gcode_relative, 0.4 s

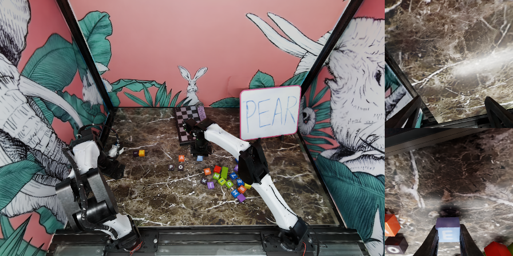R 375 31 25, 1 2 -100, -1 -100 -2, 28. L 248 424 100, 8 -3 -100, -34 -94 0, 92. Camera -123 87 863, 64 -2 -77, -1 -100 2

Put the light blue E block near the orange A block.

T1 G91 G1 X-3.5 Y2.2 Z-1.6 A0.0 B0.0 C0.0 S18.0
T2 G91 G1 X0.0 Y0.0 Z0.0 A0.0 B0.0 C0.0 S92.9
